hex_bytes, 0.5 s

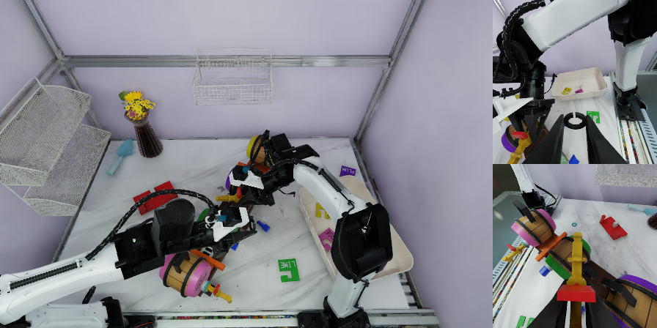R -18 669 419, -79 60 -15, -18 1 98, 19. L 6 577 289, 91 28 30, 25 21 -95, 29. Camera 884, 0 77 64, 100 0 0

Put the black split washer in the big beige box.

800800800800800800FFF7829EAA0B88976E894FFF
